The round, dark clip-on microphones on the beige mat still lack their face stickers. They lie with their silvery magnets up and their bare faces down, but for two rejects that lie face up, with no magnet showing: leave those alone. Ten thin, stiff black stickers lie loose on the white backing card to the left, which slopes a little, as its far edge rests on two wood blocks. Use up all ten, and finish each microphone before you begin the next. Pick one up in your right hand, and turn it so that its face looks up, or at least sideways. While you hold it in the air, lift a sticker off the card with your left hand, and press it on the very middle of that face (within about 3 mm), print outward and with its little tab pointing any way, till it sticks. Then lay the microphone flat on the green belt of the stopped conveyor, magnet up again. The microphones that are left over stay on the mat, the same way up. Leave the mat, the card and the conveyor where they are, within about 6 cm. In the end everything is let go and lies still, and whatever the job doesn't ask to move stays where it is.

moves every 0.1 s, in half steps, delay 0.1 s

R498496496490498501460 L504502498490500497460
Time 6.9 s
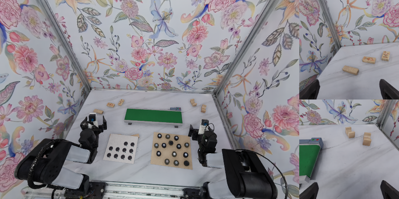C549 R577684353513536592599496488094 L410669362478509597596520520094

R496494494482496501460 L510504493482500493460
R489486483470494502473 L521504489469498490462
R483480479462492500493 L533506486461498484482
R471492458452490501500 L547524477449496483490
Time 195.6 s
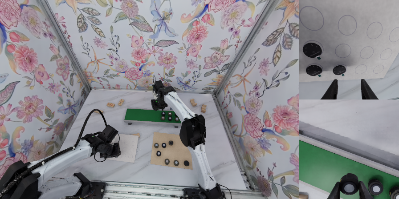C549 R508681388481595526595511528028 L449695313522597509597477509037

R507544480489498477500 L478524493498490532500
R503542478487498481500 L478518497500490528500
R503544476487498485500 L474516494500490530500
R502544474485500489500 L473516492498490532500
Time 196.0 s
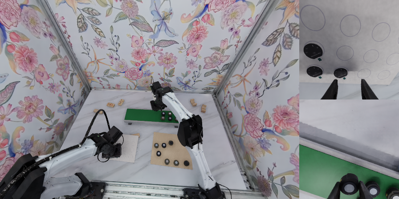C549 R509683388489596526596503529028 L449698313513599509598486510037

R504544474486500493500 L473514492498492528500
R502546474486500495500 L471512490497492522500
R502546472484500495500 L469510486497492518500
R500538474486500495500 L471510486495494516500
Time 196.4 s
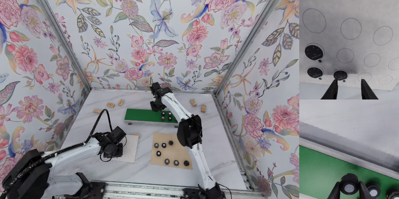C549 R510685388491596525596501529028 L449698314507599510599492512037

R499532478488500497500 L471510486495496516500
R499532478488500497500 L473510486495496514500
R499532478488500497500 L477508485497498512500
R499530478488500497500 L483506489497498510500
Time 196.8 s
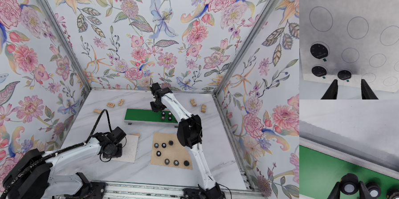C549 R510685388491596525596501529028 L447699313503599509599495513037

R499528480488500497500 L487506491498500506500
R499522482490500497500 L492506493
R501512486494500498500 L496504494
R502500494 L498504494
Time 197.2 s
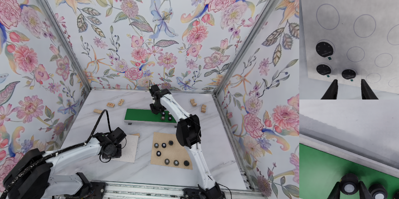C549 R509690385493598520595501530028 L446699313500600509599499514037

R502494498 L498504494
R500488502 L498504496
R500488502
R500488502
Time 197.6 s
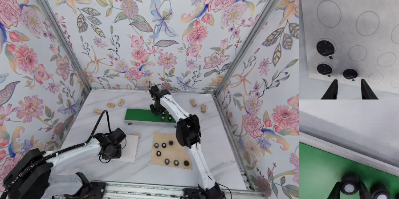C549 R510690385493598519595500530028 L445699312499600508599499514037

R500488502
R500488502
R500490502
R500490502
R500490502
R500490502
R500490502
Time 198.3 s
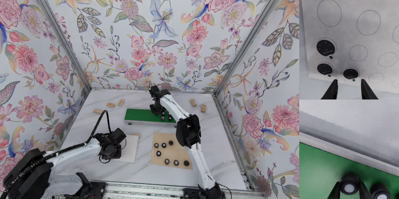C549 R510690385493598520595501530028 L445700312499600508599500514037

R500490502
R500490502
R502492502
R502494502
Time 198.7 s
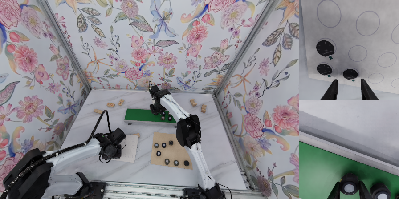C549 R509690385493598520595501530028 L445700312500600509599499514037

hold
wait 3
R500508500 L500502500
R500514500 L500506502
R500510502500500500514 L500506504
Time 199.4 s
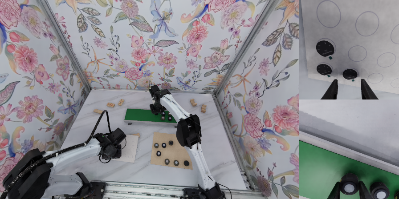C549 R510690384493598519595501530028 L445700312500600509599499514037

R498502508502502502513 L500506504
R498488504504498502508 L500506502
R496480500508496504500 L500508500
R497466486510492505500 L498508500
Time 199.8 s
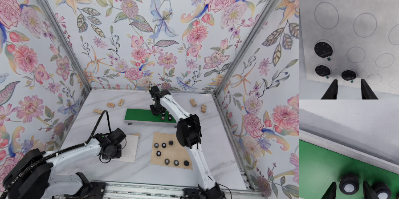C549 R510690384493598519595501530040 L446700313501600510599498514037

R497456476514488505500 L498508500
R492450460518486507507 L498508500
R487450449521484509507 L498510500
R480468465516486507500 L498508498
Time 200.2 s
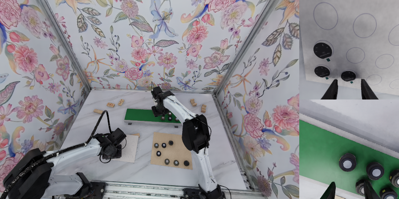C549 R513685376492597521595501532045 L446700313501600510599498513037

R474476466517486509500 L498506498
R476486461517486509500
R484496443512486507500
R480488437515486509500 L498504500
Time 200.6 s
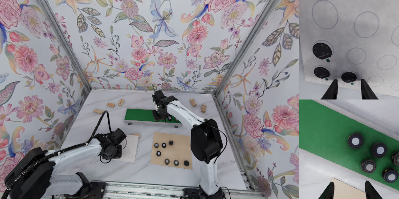C549 R513681366488596525593502537046 L446701312500600509599498513037

R476482441519486511500
R476488441517488511500
R478496439515488509500
R478502439513488509500 L500502502
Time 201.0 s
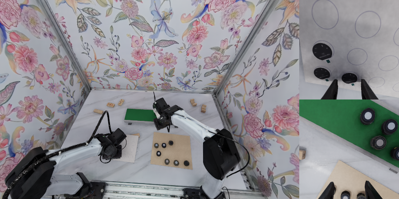C549 R513678352484594529590502542046 L446701312500600509599499513037

R482508439513490509500
R482512437508490507500
R482516437506492508500
R480518441502492506500 L500502500
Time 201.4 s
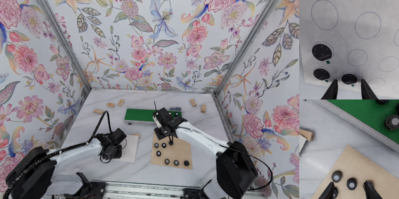C549 R513679338480593531588503548046 L446702313500600509599499513037

R482528441498492502500
R484536439496492498500
R486540441494492496500
R489550447490492493500 L500502500
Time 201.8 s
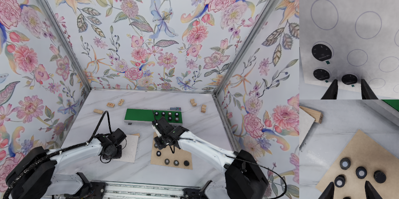C549 R512683326479594527585504553046 L446702313500600509599499513037

R491552458489492491500
R492544472491494491500
R493550478487494489500 L500502500
R493554484487492485500
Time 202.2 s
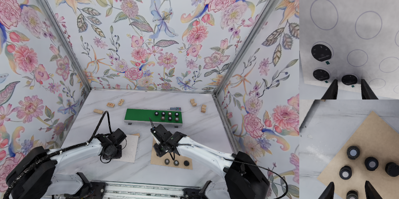C549 R512688319481596522583504556046 L446702313500600509599499513037

R495554486487492485500 L500502500
R493548488487492487500 L500502500
R494542492489492489500
R494538492489492489500 L500502500
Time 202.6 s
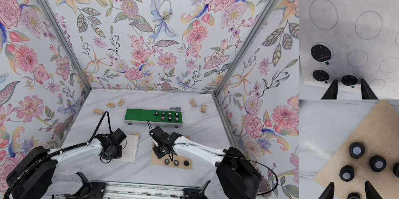C549 R512694317486598516582503557046 L446702313500600509599499513037

R492536495489492491500 L500502500
R490532497491492491500 L500502500
R490526499494494492500
R488524499494494492500 L500502500
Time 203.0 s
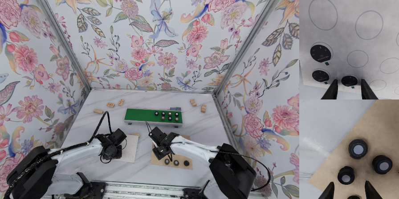C549 R512697316489599513582502558047 L446703313500600509599499513037

R488522501494494494500 L500504500
R488524501494494494500
R490524501494494494500
R488520501494496494500
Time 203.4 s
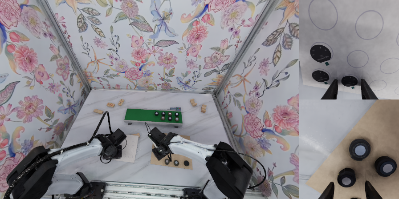C549 R512699316490599511581501558047 L446703313500600509599499513037

R488516503496496496500
R488514503496496496500
R490514501496496496500
R490514501496496496500
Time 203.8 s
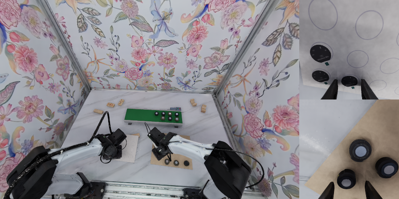C549 R512699316491599511581501558047 L446703313500600509599499513037

R492512500496496496500
R494506498
hold
hold
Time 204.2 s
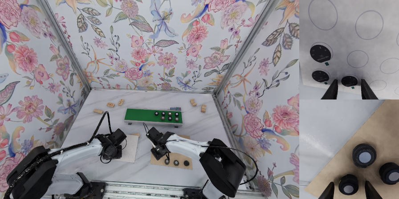C549 R511701317492599509581501559047 L446703313500600509599499513037

R504502498
R504502498
hold
hold
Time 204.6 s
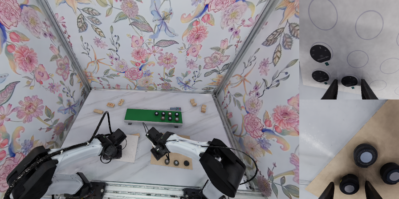C549 R510701317492599509580501560047 L446703313500600509599499513037

R502502500500500500476
R502502500500500500476
R502502500500500500486
R502502500500500500495
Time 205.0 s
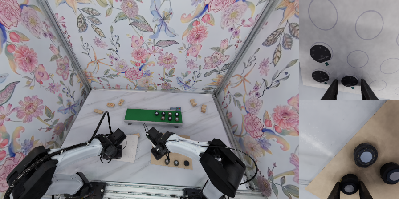C549 R511701317492599509580501560028 L446703313500600509599499513037

R502502500500500500495
R502502500500500500495
R502492500500500500505
R500482500
R500472500496504508500
R498460500495506518500
R492446504494510534500
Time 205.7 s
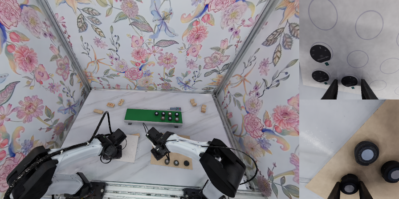C549 R511700316492599507580503560028 L446703313500600509599499513037

R490436507493514545500
R488430503491514551500
R484432497489512553500
R478432497487512555500 L500502500500498500483
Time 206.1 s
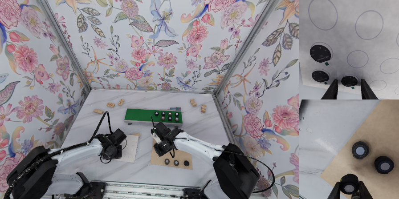C549 R511691317471596504582523552028 L446703313500600509599499513037

R472428500489512557500 L500502500500498500483
R470424502490512559500 L494502498498498504491
R468422504492512561500 L492502496
R466420506492512561500 L492502496
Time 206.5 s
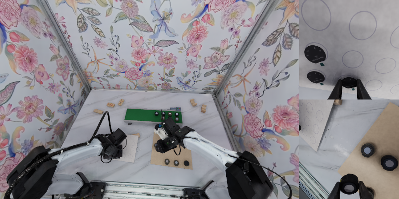C549 R509682318449586502578545544028 L447703313502600509599496513023

R464418506492512561500 L492502496
R462416508492512563500 L492502496498500506506
R463414510492512563500 L492502496
R463410512492510565500 L492494496
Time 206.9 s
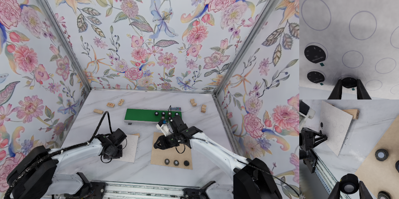C549 R506675319431573502568564535028 L447703313502600509599497513023

R463408514492510565500 L492488495
R463404514492510565500 L492478495
R465402514492510565500 L492466493
R465398516492510565500 L494452494500500494500
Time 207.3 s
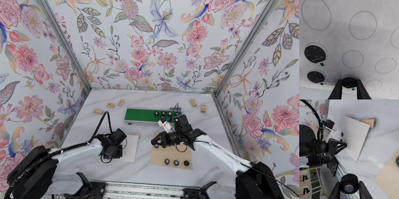C549 R503667321415553504552582524028 L446703313502600509599497513023

R467394520494510564500 L500438500501502482500
R469396520494510564500 L514420507506504464500
R473398518494510564500 L522414507505508454500
R479404515494510562500 L537402508507514447500
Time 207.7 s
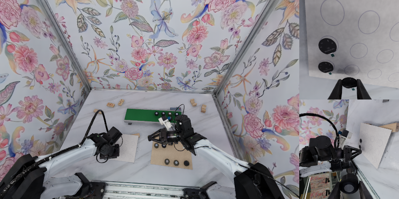C549 R498659324405530507531594512028 L444697312509599509598490515023

R483410515494510562500 L545394509507516445500
R489426511499506546500 L542414505505516458500
R492430504501506544500 L547412507505516458500
R492428500501506546500 L551408507505516456500
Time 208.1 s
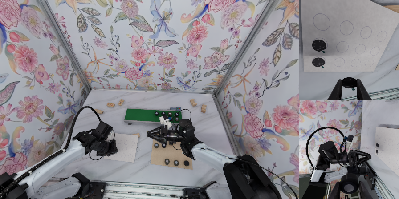C549 R496653327401508513508600499028 L448686314532594510594467512023

R494440498500506540500 L547412511508514459500
R496446498500508536500 L553400517511514455500
R500440500504510534500 L557394517511516453500
R502444500508510530500 L551404515511514457500
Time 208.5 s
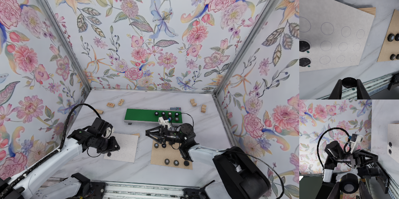C549 R494651327401495515494600493028 L453677316548587509587451508023

R502454500507508522500 L557398519513514455500
R504458500509506515500 L561396516511514451500
R502462498511506511500 L555402519513514455500
R502466498511504509500 L562396526513514451500
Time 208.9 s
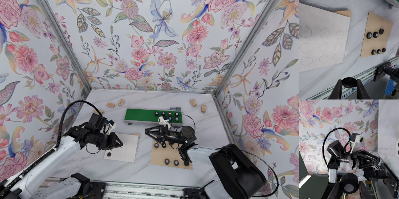C549 R494649327402490517489599491028 L460668318563577508577437505023

R502466498513504509500 L566392528513514447500
R502466498513504509500 L560398526513512453500
R502466498513504509500 L564392528513512449500
R502464498513504509500 L566390526511512449500
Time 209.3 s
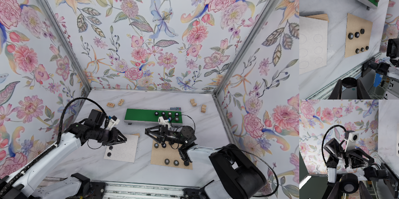C549 R494649327402490517489599490028 L466661321575565506565424502023

R502464498513504509500 L564394526511512451500
R502466498513504509500 L559398522511512451500
R502470498512504507500 L555404517511512451500
R502478498508502505500 L551408513511514453500
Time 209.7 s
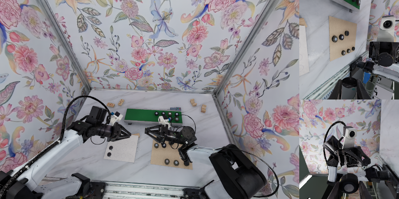C549 R494647327402488518486599493028 L472655324585553504553415502023

R502488500 L545418507510514459500
L540430502506514460500
L536440496504514460500
L532446494501514458500
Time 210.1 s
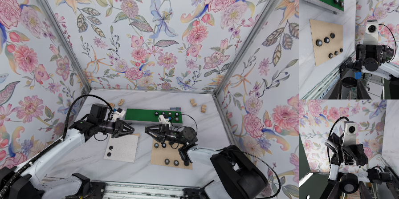C549 R494644327403485518484599497028 L477649327593538503538407502023

L528446492504514464500
L526442494506514464500
L526440494506514462500
L524446493506512470500
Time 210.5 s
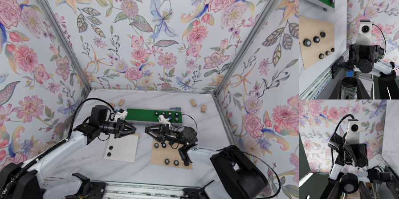C549 R494644327403485518484599497028 L480648327597525500525403506023

L521450491509512477500
L517446489513510483500
L511452489513510485500
L509460487511510489500
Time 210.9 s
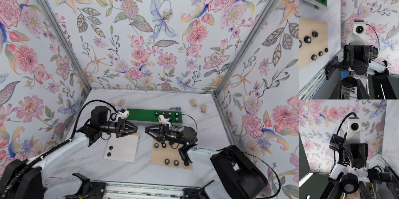C549 R494644327403485518484599497028 L482647328598520499520402507023

L507462488511510489500
L507464488511508491500
L505468490511508491500
L504472492510506493500
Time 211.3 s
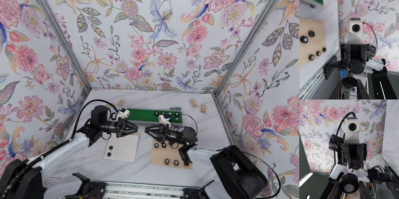C549 R494644327403485518484599497028 L482645327598518497518402506023

L502476496508502496500
L500482498506500498500
L500486500
L500492504
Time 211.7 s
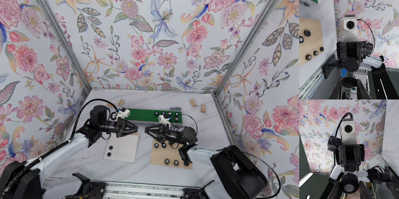C549 R494644327403485518484599496028 L482642326599515496515401502023

L500496504
L500498504
hold
hold
